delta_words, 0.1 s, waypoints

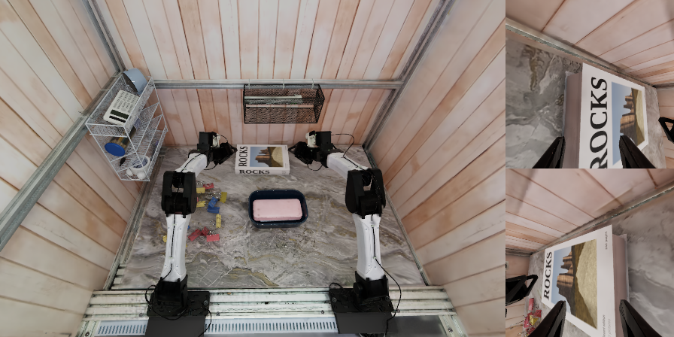R 200 784 740, -58 55 59, 69 72 0, 50. L -106 802 754, 59 55 59, 68 -73 0, 50. Camera 883, 0 78 63, 100 0 0

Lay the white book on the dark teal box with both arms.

R right 3 down 18 away 9 cw 2 L down 1 tipaway 0 close 1
